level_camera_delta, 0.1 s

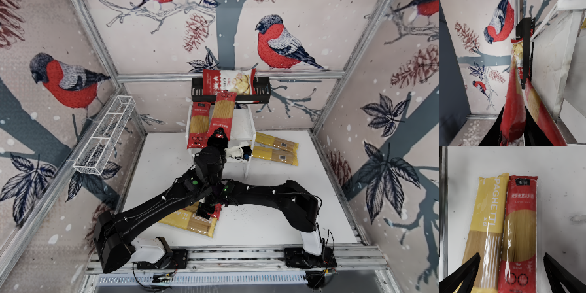R -102 823 328, -56 82 10, 18 0 98, 94. L -3 482 464, 14 -4 99, -2 100 4, 23. Camera 900, -1 77 64, 100 1 0

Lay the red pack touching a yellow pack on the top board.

R487503514501504503499 L491490506503488494477
